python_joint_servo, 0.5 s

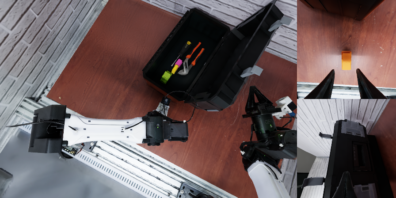R joints -6 90 38 52 -41 90, 434 -245 228, 83 56 -2, -2 0 -100, 0. L joints -63 107 79 -57 -14 -66, 201 -2 76, 23 2 -97, 8 -100 -1, 48. Camera 143 3 754, 20 10 -97, 44 -90 -1
right.servo_j([-0.103, 1.577, 0.667, 0.906, -0.712, 1.577])
right.gripper.move(0.000)
left.servo_j([-1.099, 1.860, 1.383, -0.990, -0.239, -1.160])
left.gripper.move(0.048)

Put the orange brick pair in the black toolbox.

left.servo_j([-1.086, 1.904, 1.297, -0.860, -0.235, -1.146])
left.gripper.move(0.049)
